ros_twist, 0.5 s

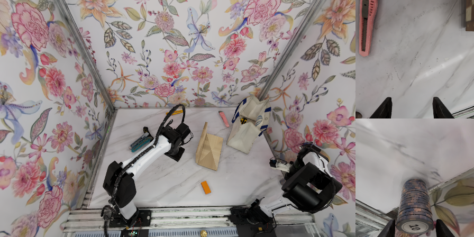R 159 -545 66, -11 -17 -98, 79 -61 1, 49. L 266 88 155, 15 -2 -99, -50 -86 -6, 49. Camera -89 79 899, 63 -2 -77, -2 -100 1

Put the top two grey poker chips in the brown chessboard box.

right_twist: {linear: {x: 0.000, y: 0.000, z: 0.000}, angular: {x: 0.00, y: 0.00, z: 0.00}}
right_gripper: {position: 0.049}
left_twist: {linear: {x: 0.015, y: 0.051, z: 0.008}, angular: {x: -0.01, y: 0.02, z: -0.03}}
left_gripper: {position: 0.048}
